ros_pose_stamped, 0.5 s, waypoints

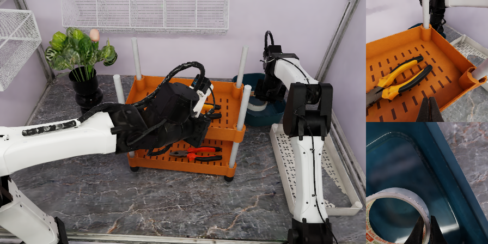R 560 -328 39, 31 -11 -94, -38 -93 -2, 8. L 250 -56 258, 69 -53 -50, -61 -79 -1, 0. Camera -249 -4 768, 69 -1 -72, 0 -100 1
right_pose: {position: {x: 0.5599, y: -0.3283, z: 0.0390}, orientation: {x: 0.967, y: -0.191, z: 0.165, w: 0.022}}
right_gripper: {position: 0.0078}
left_pose: {position: {x: 0.2496, y: -0.0561, z: 0.2584}, orientation: {x: 0.817, y: -0.284, z: 0.476, w: 0.157}}
left_gripper: {position: 0.0000}

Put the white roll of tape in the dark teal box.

right_pose: {position: {x: 0.5608, y: -0.3257, z: 0.0202}, orientation: {x: 0.969, y: -0.185, z: 0.161, w: 0.031}}
right_gripper: {position: 0.0180}
left_pose: {position: {x: 0.2513, y: -0.0576, z: 0.2585}, orientation: {x: 0.816, y: -0.277, z: 0.483, w: 0.156}}
